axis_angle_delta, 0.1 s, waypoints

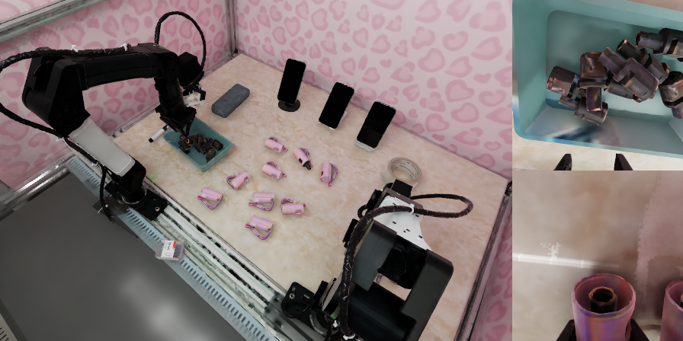R 185 -314 19, 2 0 -100, 2 -100 0, 31. L 217 290 100, -1 0 -100, -1 -100 0, 28. Camera -169 -224 733, 49 31 -81, 53 -84 0

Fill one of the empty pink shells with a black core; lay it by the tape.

right position: -0.2 0.0 -0.1; rotation: 0.03 -0.24 -0.97 0.8; gripper: 0.0
left position: 0.0 0.0 0.0; rotation: -0.30 0.95 0.06 0.3; gripper: 2.9
